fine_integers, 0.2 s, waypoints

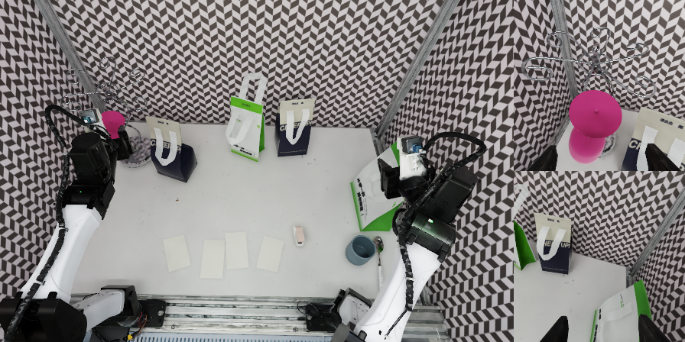R 294 -373 396, 94 9 -32, 16 -96 22, 52. L 396 356 346, 94 27 -22, 28 -96 0, 72. Camera -130 -38 970, 55 -1 -83, 2 -100 3
29395,-37332,39554,24521,3997,17835,5157,39620,35572,34610,-23042,-3313,-18384,7164

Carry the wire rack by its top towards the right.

29183,-37550,39498,24390,3975,16991,5260,43396,37032,36876,-23454,-3399,-17567,6498
